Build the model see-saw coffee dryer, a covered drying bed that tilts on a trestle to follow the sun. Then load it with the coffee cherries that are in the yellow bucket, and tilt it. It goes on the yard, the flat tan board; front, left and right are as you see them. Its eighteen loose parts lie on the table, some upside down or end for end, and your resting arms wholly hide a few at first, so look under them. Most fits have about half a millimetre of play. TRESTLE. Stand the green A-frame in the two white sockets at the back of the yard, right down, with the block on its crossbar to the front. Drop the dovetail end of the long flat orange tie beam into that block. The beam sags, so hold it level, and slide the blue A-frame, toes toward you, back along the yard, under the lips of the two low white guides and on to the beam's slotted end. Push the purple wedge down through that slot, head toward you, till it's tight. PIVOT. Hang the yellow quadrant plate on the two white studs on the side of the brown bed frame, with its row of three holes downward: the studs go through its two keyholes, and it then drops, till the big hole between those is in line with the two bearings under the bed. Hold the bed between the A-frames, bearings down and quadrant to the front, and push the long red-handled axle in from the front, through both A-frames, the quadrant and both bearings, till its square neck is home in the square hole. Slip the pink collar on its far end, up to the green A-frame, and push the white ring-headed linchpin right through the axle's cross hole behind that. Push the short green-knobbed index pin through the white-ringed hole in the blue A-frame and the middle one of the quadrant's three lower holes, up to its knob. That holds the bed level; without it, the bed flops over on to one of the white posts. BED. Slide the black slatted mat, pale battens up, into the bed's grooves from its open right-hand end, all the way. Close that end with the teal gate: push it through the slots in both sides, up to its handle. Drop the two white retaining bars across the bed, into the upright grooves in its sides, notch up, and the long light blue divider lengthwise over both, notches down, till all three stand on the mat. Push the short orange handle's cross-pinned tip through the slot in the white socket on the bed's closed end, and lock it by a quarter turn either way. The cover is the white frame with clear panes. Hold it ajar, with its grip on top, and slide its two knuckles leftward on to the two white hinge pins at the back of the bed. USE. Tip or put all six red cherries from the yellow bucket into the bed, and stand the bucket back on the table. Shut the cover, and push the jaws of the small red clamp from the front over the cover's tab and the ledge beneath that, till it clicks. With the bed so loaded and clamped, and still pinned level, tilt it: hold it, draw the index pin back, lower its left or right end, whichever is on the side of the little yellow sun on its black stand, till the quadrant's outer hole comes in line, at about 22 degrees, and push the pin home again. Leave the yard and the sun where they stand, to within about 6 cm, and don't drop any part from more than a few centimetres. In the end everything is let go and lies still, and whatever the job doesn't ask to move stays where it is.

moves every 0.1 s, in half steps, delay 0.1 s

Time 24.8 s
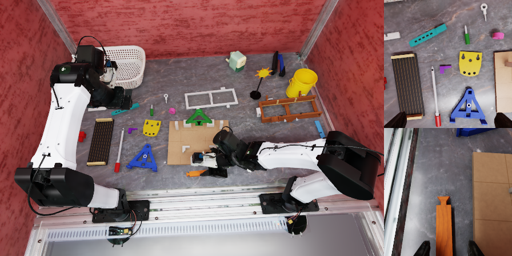C560 R500699320432573497492497600035 L429651361503593536600500494089

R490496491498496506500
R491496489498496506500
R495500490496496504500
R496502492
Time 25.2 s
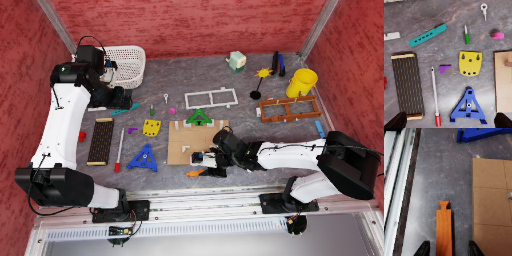C560 R499698320430571497492497600035 L429651361503593536600500494089

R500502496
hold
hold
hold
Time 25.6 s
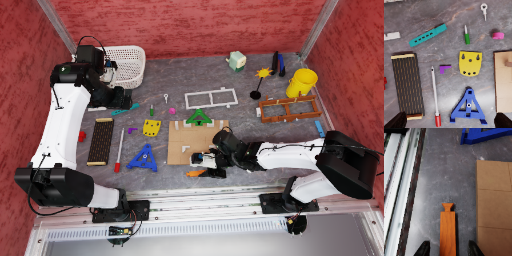C560 R499698319429570494490498599035 L429651361503593536600500494089

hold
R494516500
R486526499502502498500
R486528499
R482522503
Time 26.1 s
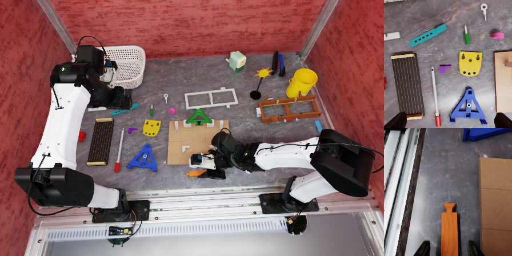C560 R498701318430571493489500599035 L429651361503593536600500494089

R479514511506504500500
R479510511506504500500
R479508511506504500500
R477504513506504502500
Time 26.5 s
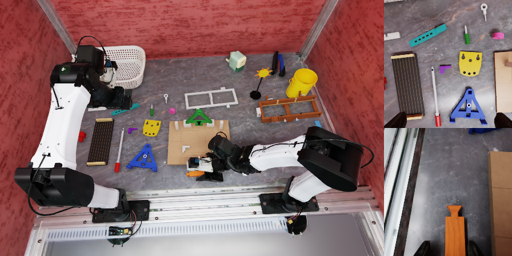C560 R497704317431572492489501599035 L429651361503593536600500494089

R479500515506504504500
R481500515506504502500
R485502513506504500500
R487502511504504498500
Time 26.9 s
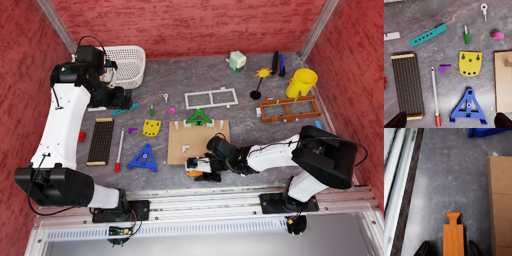C560 R494705317430571493489500599035 L429651361503593536600500494089

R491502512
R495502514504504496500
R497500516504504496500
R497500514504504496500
